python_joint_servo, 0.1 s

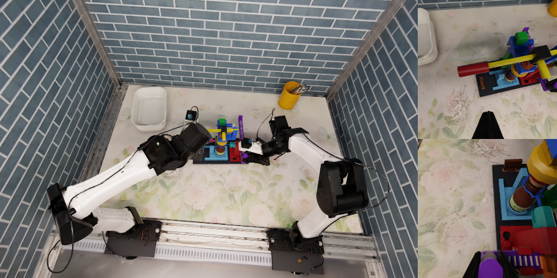R joints 15 100 64 -44 -44 -75, 293 -108 102, -5 70 -71, 100 7 0, 20. L joints -51 75 74 -55 -26 -37, 261 100 255, 66 -13 -74, -13 -99 5, 2. Camera -107 35 911, 51 2 -86, 7 -100 2
right.servo_j([0.263, 1.738, 1.123, -0.776, -0.766, -1.309])
right.gripper.move(0.020)
left.servo_j([-0.895, 1.302, 1.299, -0.955, -0.452, -0.641])
left.gripper.move(0.002)

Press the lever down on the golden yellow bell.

right.gripper.move(0.019)
left.servo_j([-0.743, 1.450, 1.501, -1.138, -0.330, -0.549])
